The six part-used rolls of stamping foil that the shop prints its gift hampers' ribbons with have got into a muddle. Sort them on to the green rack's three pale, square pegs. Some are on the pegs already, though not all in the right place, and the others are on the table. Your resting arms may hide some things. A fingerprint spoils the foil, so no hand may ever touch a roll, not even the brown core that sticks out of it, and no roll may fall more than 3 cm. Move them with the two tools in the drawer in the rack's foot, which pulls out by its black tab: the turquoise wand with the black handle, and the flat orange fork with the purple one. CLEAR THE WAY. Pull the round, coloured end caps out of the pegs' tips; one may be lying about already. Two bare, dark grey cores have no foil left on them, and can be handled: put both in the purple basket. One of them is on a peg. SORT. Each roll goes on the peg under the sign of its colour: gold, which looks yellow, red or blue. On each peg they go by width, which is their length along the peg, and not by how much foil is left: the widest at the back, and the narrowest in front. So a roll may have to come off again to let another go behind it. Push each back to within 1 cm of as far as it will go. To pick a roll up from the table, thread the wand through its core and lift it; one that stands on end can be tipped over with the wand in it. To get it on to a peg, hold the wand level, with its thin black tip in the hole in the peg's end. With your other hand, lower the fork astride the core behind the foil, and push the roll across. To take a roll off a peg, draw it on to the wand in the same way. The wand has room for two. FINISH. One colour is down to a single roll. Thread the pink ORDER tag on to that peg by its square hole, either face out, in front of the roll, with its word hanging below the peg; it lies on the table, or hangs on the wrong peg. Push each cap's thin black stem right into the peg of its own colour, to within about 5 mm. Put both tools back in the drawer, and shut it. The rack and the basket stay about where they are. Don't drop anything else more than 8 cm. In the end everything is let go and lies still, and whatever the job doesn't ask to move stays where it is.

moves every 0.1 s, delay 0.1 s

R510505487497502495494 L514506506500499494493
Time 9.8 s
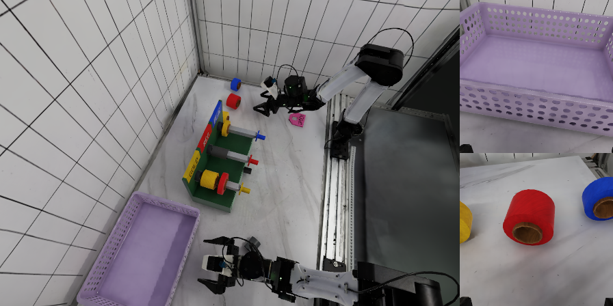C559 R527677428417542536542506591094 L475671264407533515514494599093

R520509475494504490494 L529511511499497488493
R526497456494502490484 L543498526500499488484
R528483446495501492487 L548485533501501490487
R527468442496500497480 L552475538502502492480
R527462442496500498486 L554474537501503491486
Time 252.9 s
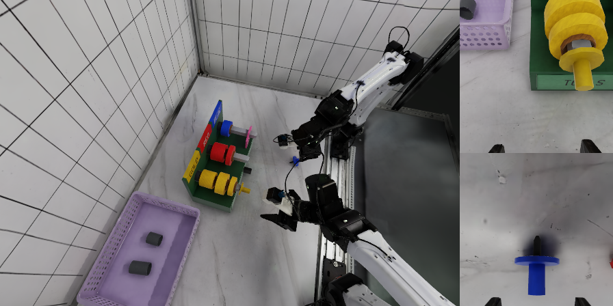C559 R565679357489599499504502600053 L522659300423559525531500595049

R506510501501500496500
R503506500
R504505501501500497500
R505505501501500497500
R505505501501500497500
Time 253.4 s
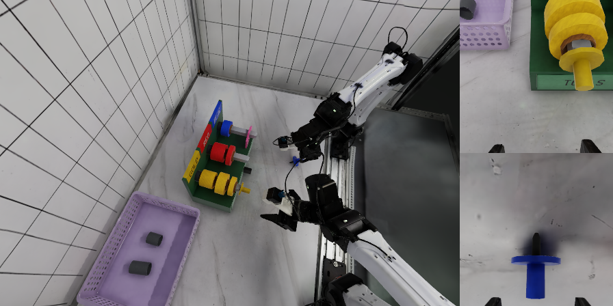C559 R566680357490599499504502600053 L522659300423559525531500595049

R505505502501500497500
R505505502501500496500
R505505502501500497500
R505504502501500497500
R504502502
R504502502
R503502502
R503502502
R502501502
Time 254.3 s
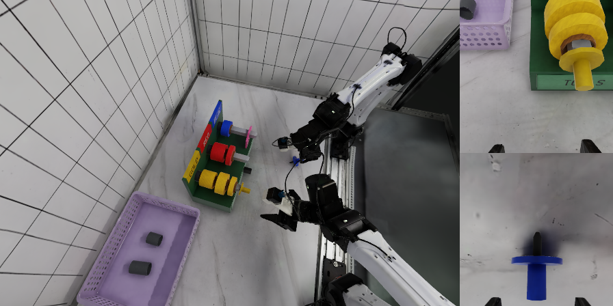C559 R566681357492600499504502600053 L522659300423559525531500595049

hold
hold
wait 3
R500506495500498501500
R500513490499497502500
R500518491499498502500
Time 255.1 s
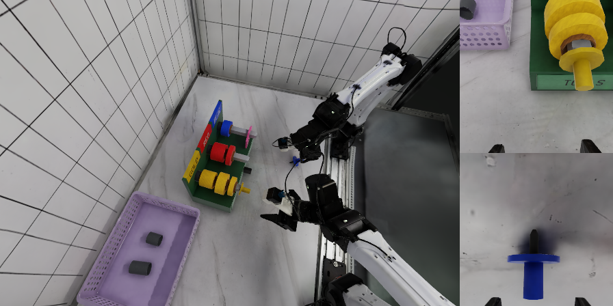C559 R568683358494600500504500600053 L522659300423559525531500595049

R498518492499498503500
R496515494499500503500
R496514495
R495509497499501502500
R494504499499502502500
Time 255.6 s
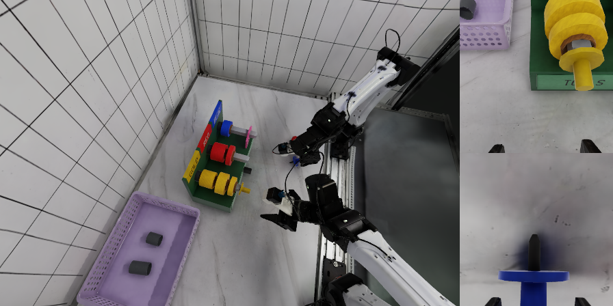C559 R569690357495600501503500600053 L522659300423559525531500595049

R493500498498501503500
R494499497498501503500
R495499497
R496499498
R497499498
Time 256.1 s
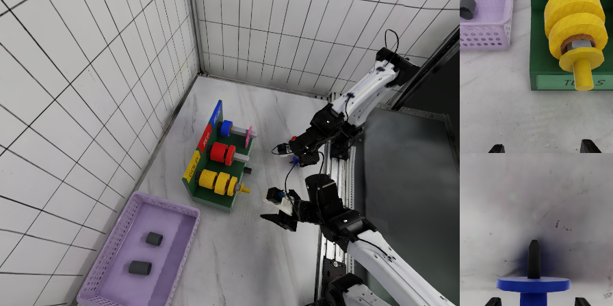C559 R568690357494600500504500600053 L522659300423559525531500595049

R497499498
R497499498
R497498498
R498499499
hold
